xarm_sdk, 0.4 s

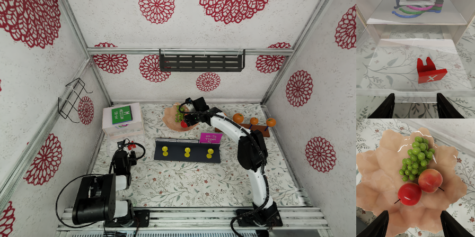R 512 -6 124, 55 33 -77, 52 -86 0, 71. L 315 361 51, 83 21 -51, 24 -97 0, 56. Camera -115 75 894, 63 -1 -78, 0 -100 0
right.set_servo_cartesian([511.9, -6.1, 124.1, 179.7, -39.6, 31.4])
right.set_gripper_position(650)
left.set_servo_cartesian([314.8, 360.5, 51.0, 179.6, -59.3, 14.5])
left.set_gripper_position(508)

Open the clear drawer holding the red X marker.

right.set_servo_cartesian([511.8, -6.3, 124.1, 179.7, -39.4, 31.2])
right.set_gripper_position(658)
left.set_servo_cartesian([314.4, 359.7, 49.0, 179.9, -58.5, 14.1])
left.set_gripper_position(670)
